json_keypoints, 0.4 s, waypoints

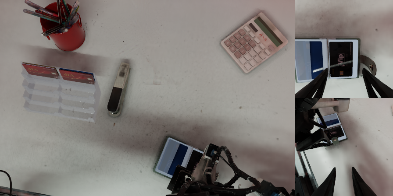R 148 -261 66, 37 56 -75, 84 -55 0, 37. L 158 -124 25, 32 -11 -94, -22 -98 4, 76. Camera 158 -5 817, 23 6 -97, 18 -98 -1
{"right": {"points": [104.1, -327.3, 155.7, 124.3, -245.1, 66.0, 171.9, -276.3, 66.2]}, "left": {"points": [118.9, -110.9, 137.5, 147.5, -170.3, 26.4, 168.2, -77.1, 23.0]}}

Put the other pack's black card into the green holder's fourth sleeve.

{"right": {"points": [106.0, -327.6, 156.2, 124.4, -244.8, 66.5, 173.1, -276.6, 65.9]}, "left": {"points": [120.0, -111.1, 130.1, 146.7, -168.1, 17.4, 167.5, -75.4, 15.5]}}
